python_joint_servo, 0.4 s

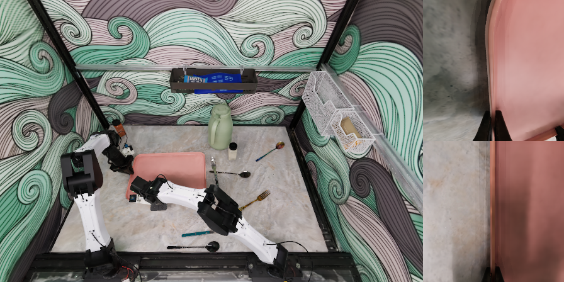R joints 65 140 117 -51 14 -30, 264 164 15, 34 13 -93, 94 3 35, 5. L joints 12 134 105 -72 16 12, 405 337 16, -11 -31 -94, 4 -95 31, 5. Camera -116 -58 877, 65 -1 -76, -1 -100 1
right.servo_j([1.138, 2.452, 2.040, -0.890, 0.246, -0.524])
right.gripper.move(0.005)
left.servo_j([0.206, 2.331, 1.837, -1.259, 0.287, 0.204])
left.gripper.move(0.005)

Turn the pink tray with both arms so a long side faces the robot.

right.servo_j([1.146, 2.440, 2.044, -0.908, 0.190, -0.490])
right.gripper.move(0.000)
left.servo_j([0.199, 2.318, 1.838, -1.285, 0.273, 0.222])
left.gripper.move(0.000)
